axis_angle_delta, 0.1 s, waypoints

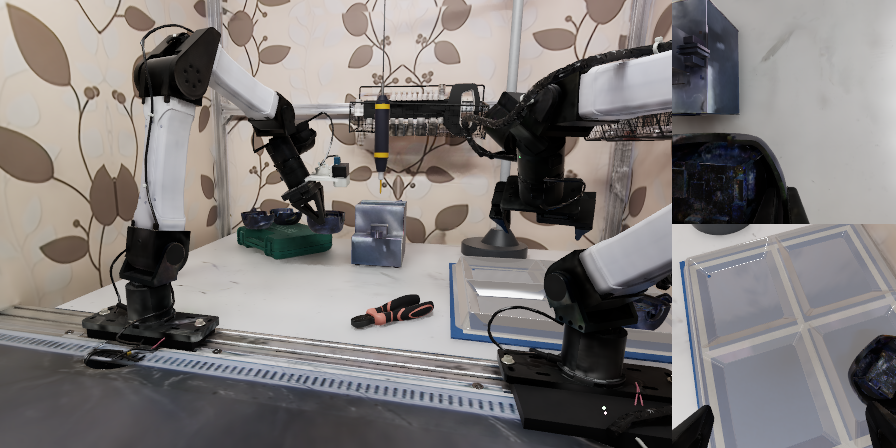R 201 -283 160, 66 -21 -72, -32 -95 -1, 97. L 357 135 133, 17 -45 -88, -98 2 -20, 5. Camera -508 -114 287, 96 23 -18, 24 -97 0

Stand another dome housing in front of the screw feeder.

right position: 1.4 1.4 2.7; rotation: -0.35 -0.69 0.63 6.7; gripper: 9.7
left position: -3.6 -2.1 -1.0; rotation: -0.08 0.36 -0.93 7.2; gripper: 0.0
